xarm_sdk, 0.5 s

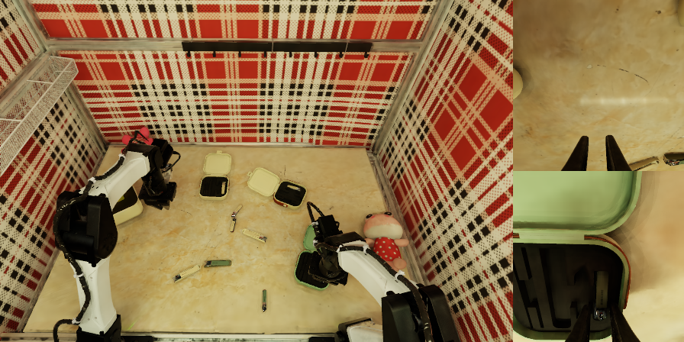R 191 -267 28, 8 -3 -100, -32 -95 0, 17. L 394 236 90, -1 1 -100, -3 -100 -1, 15. Camera -121 -60 883, 64 0 -76, 0 -100 1
right.set_servo_cartesian([190.7, -267.3, 27.6, 179.9, -4.7, -18.4])
right.set_gripper_position(166)
left.set_servo_cartesian([394.3, 235.6, 90.4, -179.5, 0.4, -1.8])
left.set_gripper_position(143)

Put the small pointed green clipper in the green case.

right.set_servo_cartesian([185.4, -250.4, 64.9, 179.9, -4.5, -16.8])
right.set_gripper_position(168)
left.set_servo_cartesian([394.3, 235.6, 90.4, -179.5, 0.3, -1.8])
left.set_gripper_position(135)
